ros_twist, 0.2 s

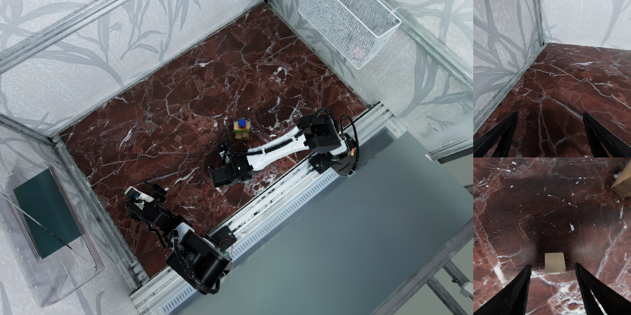R 177 58 26, 24 -2 -97, -7 -100 0, 61. L 312 395 70, 88 26 -40, 29 -96 0, 92. Camera -10 188 1064, 21 -16 -96, -60 -80 0

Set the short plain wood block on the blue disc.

right_twist: {linear: {x: 0.003, y: 0.001, z: 0.002}, angular: {x: 0.00, y: 0.00, z: 0.00}}
right_gripper: {position: 0.062}
left_twist: {linear: {x: 0.000, y: 0.000, z: 0.000}, angular: {x: 0.00, y: 0.00, z: 0.00}}
left_gripper: {position: 0.092}
